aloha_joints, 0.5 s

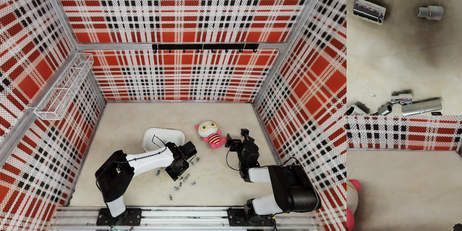R joints 3 85 16 57 5 -1, 379 -305 116, 97 -6 -22, -5 -100 4, 87. L joints -55 101 69 -52 1 -98, 190 26 56, 3 -10 -99, 68 -72 9, 41. Camera -114 51 886, 64 0 -77, 0 -100 0
[-0.960, 1.761, 1.205, -0.913, 0.026, -1.711, 0.48, 0.052, 1.485, 0.272, 0.999, 0.094, -0.019, 1.00]

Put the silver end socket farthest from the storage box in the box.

[-0.953, 1.798, 1.138, -0.803, 0.110, -1.668, 0.48, 0.052, 1.485, 0.272, 0.999, 0.094, -0.019, 1.00]
